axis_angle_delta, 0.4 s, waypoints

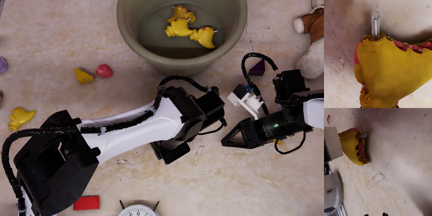R 244 -123 49, -13 81 -58, 33 -51 -79, 14. L 237 44 42, 10 27 -96, -82 -52 -23, 21. Camera -7 -1 850, 39 4 -92, 2 -100 -4

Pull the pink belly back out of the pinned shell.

right position: 0.0 0.0 0.0; rotation: 0.87 -0.33 0.37 0.1; gripper: 1.4
left position: -0.1 -0.8 2.7; rotation: -0.35 -0.80 -0.48 0.8; gripper: 1.1
